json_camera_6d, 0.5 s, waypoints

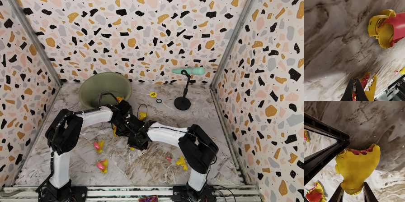R -98 245 876, -36 53 77, 92 34 19, 30. L -116 204 935, 43 67 60, 90 -27 -33, 4. Camera 876, 3 -65 -76
{"right": {"position": [-0.098, 0.245, 0.876], "rotation": [0.164, -0.776, 0.609, 0.919, 0.344, 0.190], "gripper": 0.030}, "left": {"position": [-0.116, 0.204, 0.935], "rotation": [0.062, -0.687, 0.724, 0.902, -0.272, -0.335], "gripper": 0.004}}

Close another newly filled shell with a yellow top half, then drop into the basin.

{"right": {"position": [-0.100, 0.240, 0.875], "rotation": [0.161, -0.773, 0.613, 0.921, 0.341, 0.188], "gripper": 0.000}, "left": {"position": [-0.120, 0.200, 0.939], "rotation": [0.061, -0.701, 0.710, 0.913, -0.249, -0.324], "gripper": 0.000}}
